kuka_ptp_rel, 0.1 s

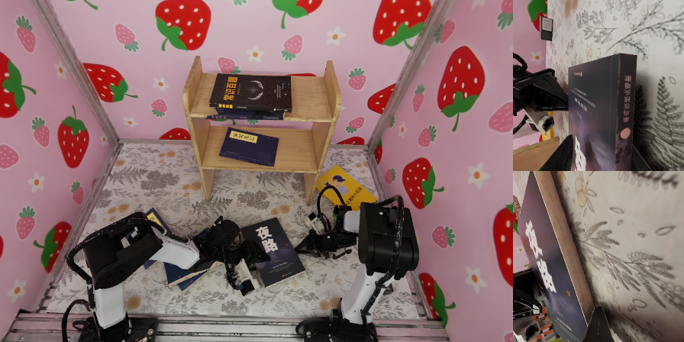R joints -8 106 43 -36 -50 -9, 247 -210 11, 2 77 -64, -4 -63 -77, 0. L joints -53 111 43 29 29 98, 195 -90 34, 2 -84 -54, -24 52 -82, 44. Camera -120 -62 872, 64 0 -77, 1 -100 1

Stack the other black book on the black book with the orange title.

L: PTP_REL {A1 -0.02, A2 0.05, A3 -0.27, A4 0.53, A5 -0.05, A6 -0.16}
L: GRIP(44.2)
